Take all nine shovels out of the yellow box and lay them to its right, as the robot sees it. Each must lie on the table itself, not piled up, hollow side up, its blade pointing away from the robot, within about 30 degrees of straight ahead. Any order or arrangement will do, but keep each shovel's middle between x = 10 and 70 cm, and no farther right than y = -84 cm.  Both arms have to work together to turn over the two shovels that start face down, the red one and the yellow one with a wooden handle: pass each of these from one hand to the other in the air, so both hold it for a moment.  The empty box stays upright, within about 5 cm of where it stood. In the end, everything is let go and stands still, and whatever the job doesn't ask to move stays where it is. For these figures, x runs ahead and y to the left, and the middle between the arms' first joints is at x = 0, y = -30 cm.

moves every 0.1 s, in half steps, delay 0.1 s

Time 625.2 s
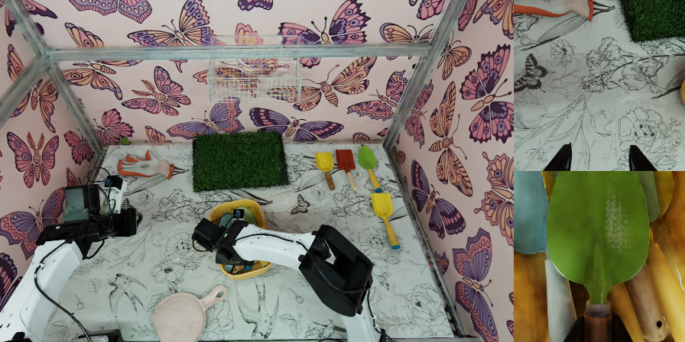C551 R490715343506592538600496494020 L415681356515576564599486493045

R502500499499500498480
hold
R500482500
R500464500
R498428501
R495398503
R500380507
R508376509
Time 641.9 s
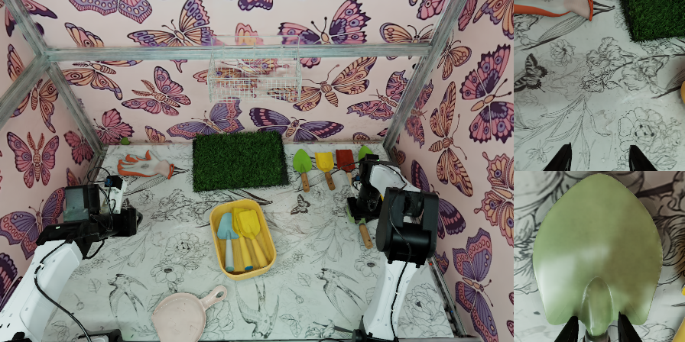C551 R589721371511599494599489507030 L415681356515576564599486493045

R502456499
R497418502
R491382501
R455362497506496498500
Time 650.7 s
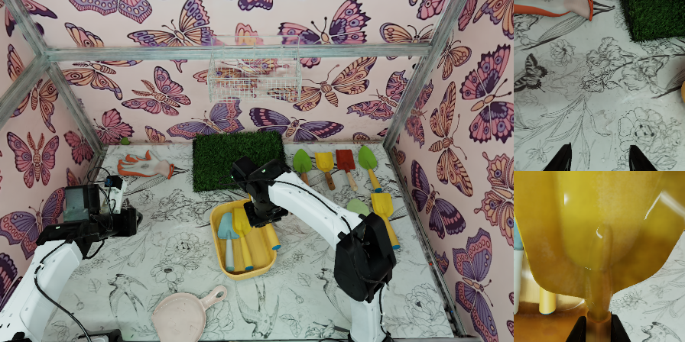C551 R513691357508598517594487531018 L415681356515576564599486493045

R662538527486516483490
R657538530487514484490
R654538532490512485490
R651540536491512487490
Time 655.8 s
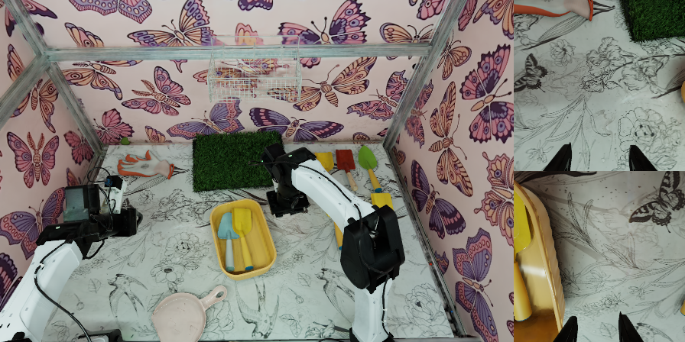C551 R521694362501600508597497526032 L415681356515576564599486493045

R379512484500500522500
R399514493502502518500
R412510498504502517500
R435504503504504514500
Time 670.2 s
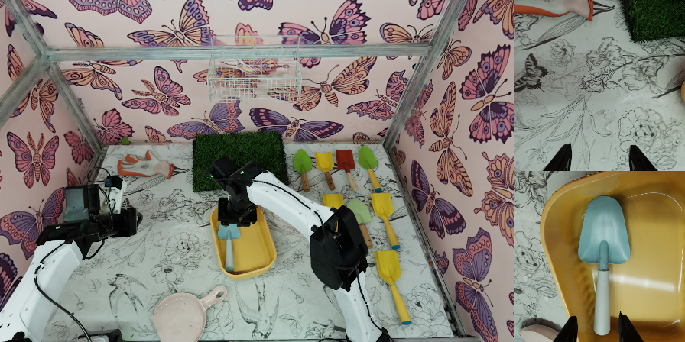C551 R485697356479598506597521509032 L415681356515576564599486493045

hold
hold
R498512494
R496524486
R492550474
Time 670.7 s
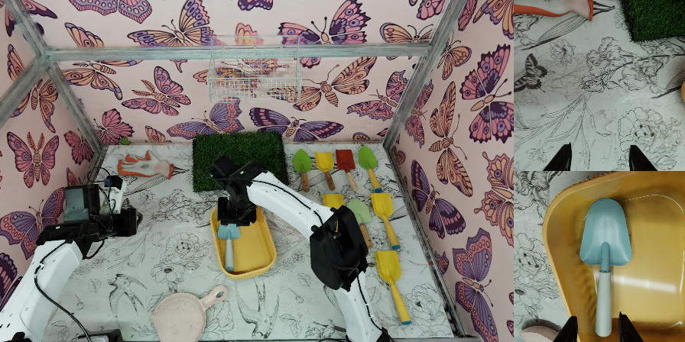C551 R484698356478597507597521509032 L415681356515576564599486493045

R494572466
R493570476
R493556493
R490540507506504506500
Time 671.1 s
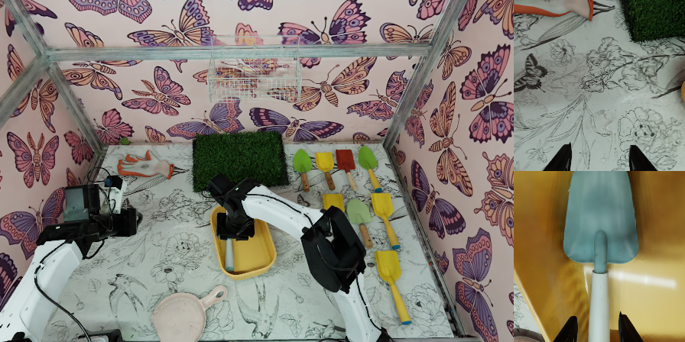C551 R483710351480598503598519510032 L415681356515576564599486493045

R494538509505502504500
R494542506
R497552502
R501552497
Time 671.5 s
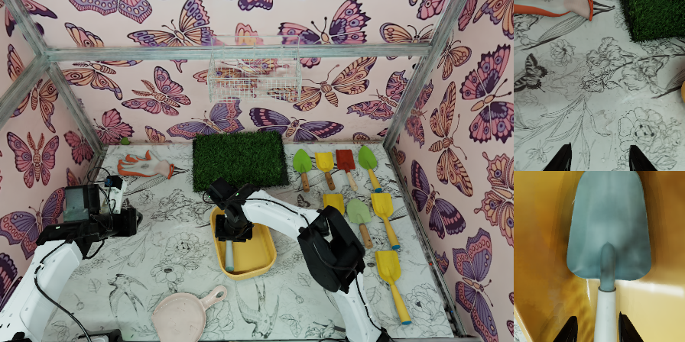C551 R481714353477597506597523509032 L415681356515576564599486493045

R502546496
R504530495
R506520494
R509516492
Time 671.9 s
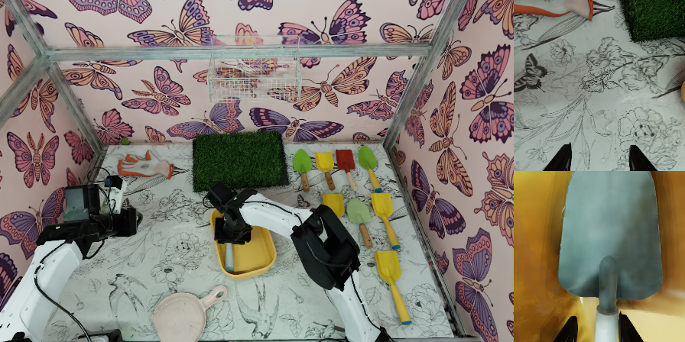C551 R480719353477597506597523509032 L415681356515576564599486493045

R511516491
R511516491
R511516491
R509514492
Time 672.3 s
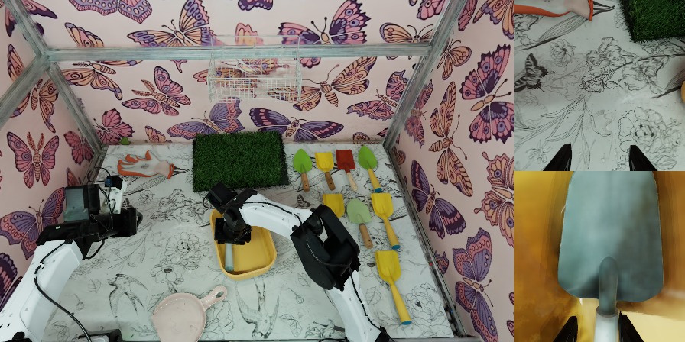C551 R480719353477597506597523509032 L415681356515576564599486493045

R507508496
R504504499
hold
hold
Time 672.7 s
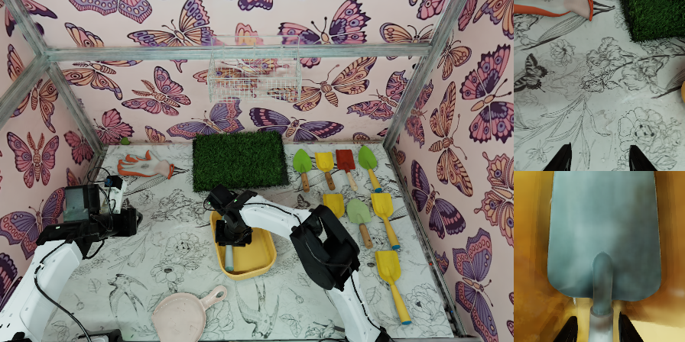C551 R481720352478597505597522509032 L415681356515576564599486493045

hold
R502502499500500500468
R500502500500500500468
R500500500500500500482
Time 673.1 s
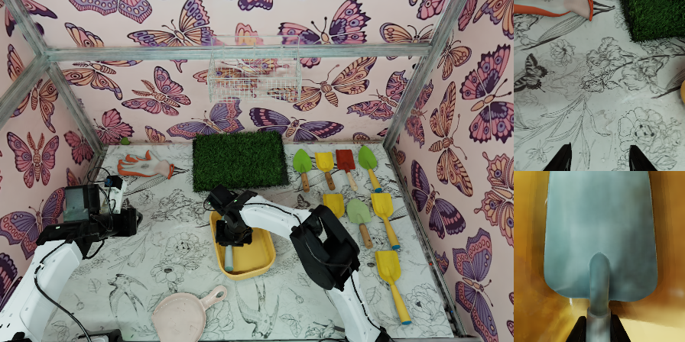C551 R481721352478597506597521509018 L415681356515576564599486493045

R499500498498500501482
R500500500500500500482
hold
R500484500
R500468500
R500434500
R498402501
R493370504
R497354502
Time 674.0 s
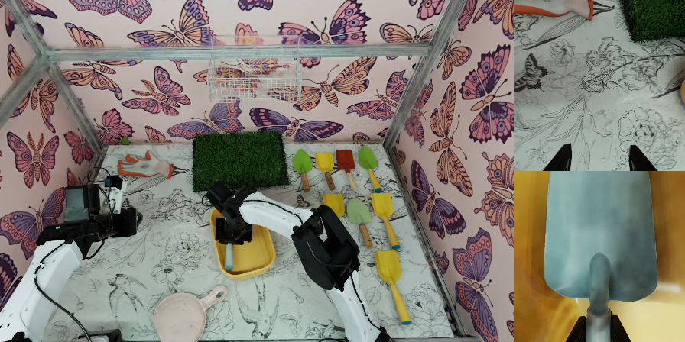C551 R481716352480598504598519509018 L415681356515576564599486493045

R513358491
R531368485
R573394466500500500490
R605414459502502499490
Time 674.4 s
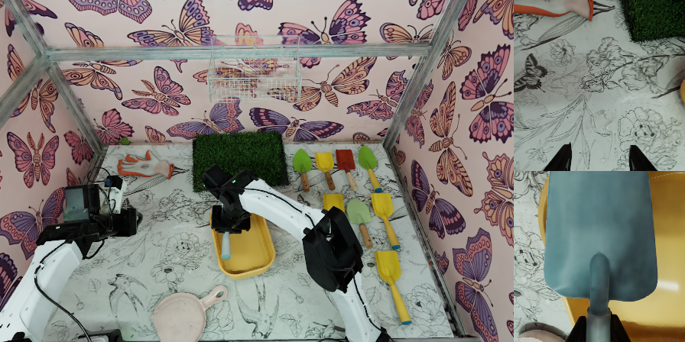C551 R482701352480598505598520509018 L415681356515576564599486493045

R637442450501502497490
R654462453
R655478455503500498490
R649486454
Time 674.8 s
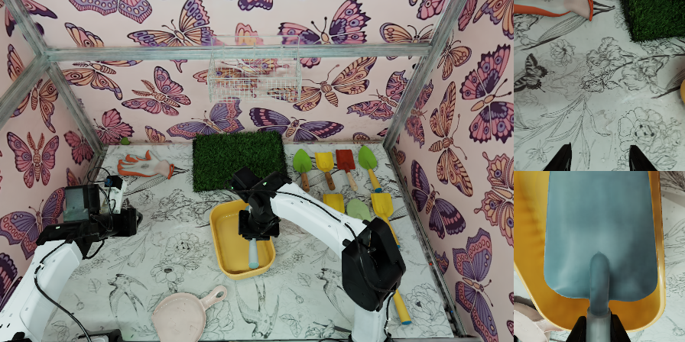C551 R504696343484599502599515505018 L415681356515576564599486493046

R640486458507494500490
R638488459508494502490
R640488458507494500490
R644494453506492498490
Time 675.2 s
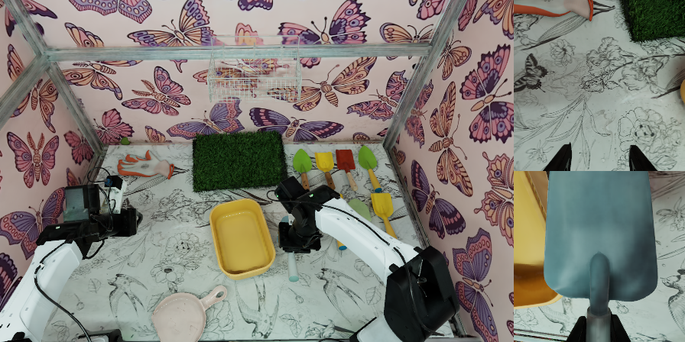C551 R529697335487599502599513502018 L415681356515576564599486493046

R644496450506490498490
R644498445503488498490
R642502442502488496490
R636506441499484496490
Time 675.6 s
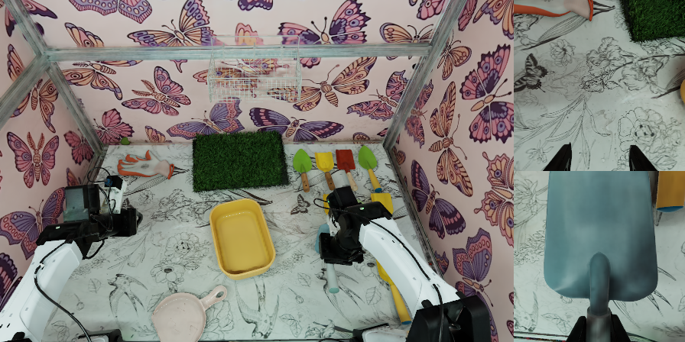C551 R555699328490599504599510497018 L415681356515576564599486493046

R617520444499482496490
R603530449501480497490
R569548464503478498490
R546558482506478498490
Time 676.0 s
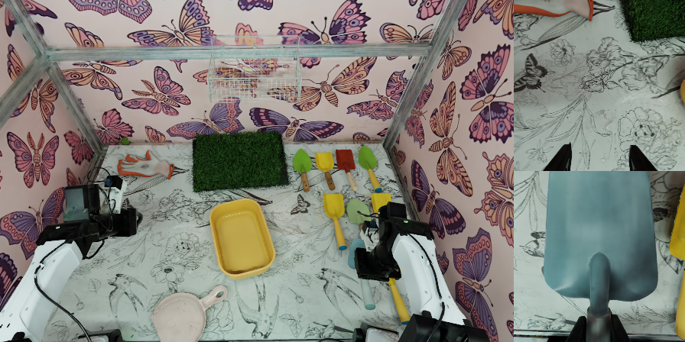C551 R575704319492600501599508494018 L415681356515576564599486493046

R522558500511480498490
R512556511511486498490
R508546516511492498490
R508538519511494498490
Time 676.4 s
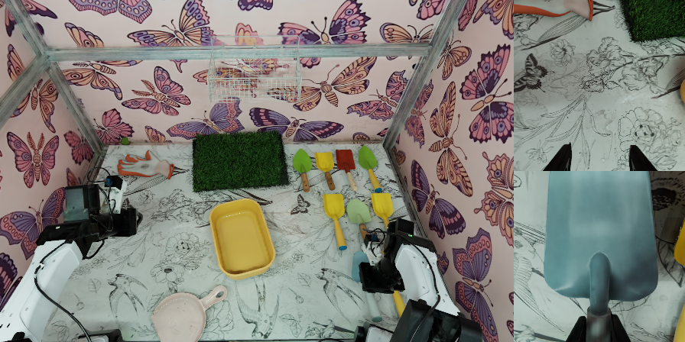C551 R578715316491600499600509501018 L415681356515576564599486493046

R508528519511496498490
R508522516511496498490
R506510513509498499490
R504500509507498500490
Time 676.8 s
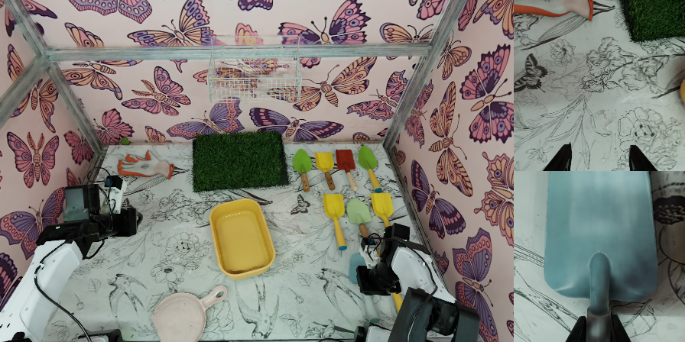C551 R579721317492600501600508503018 L415681356515576564599486493046

R503498505
hold
hold
hold
